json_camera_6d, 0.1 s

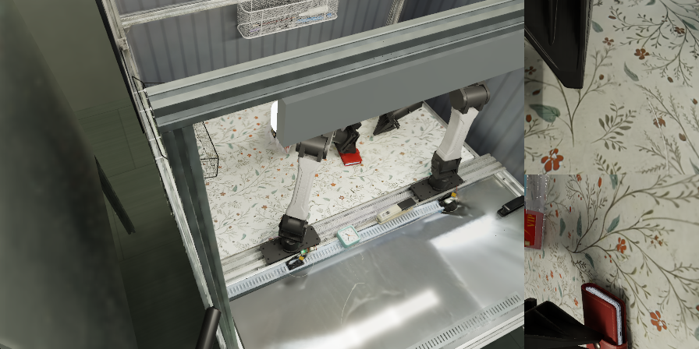R 451 -163 1499, -81 45 39, 57 43 70, 0. L 356 -98 1500, 85 20 50, 21 74 -64, 18. Camera 1173, 0 -60 -80
{"right": {"position": [0.451, -0.163, 1.499], "rotation": [-0.148, -0.782, 0.606, 0.574, 0.431, 0.696], "gripper": 0.000}, "left": {"position": [0.356, -0.098, 1.500], "rotation": [0.491, -0.648, -0.583, 0.207, 0.737, -0.644], "gripper": 0.018}}

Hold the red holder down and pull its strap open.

{"right": {"position": [0.451, -0.163, 1.499], "rotation": [-0.148, -0.781, 0.607, 0.575, 0.431, 0.695], "gripper": 0.000}, "left": {"position": [0.368, -0.103, 1.505], "rotation": [0.475, -0.599, -0.645, 0.157, 0.778, -0.608], "gripper": 0.004}}
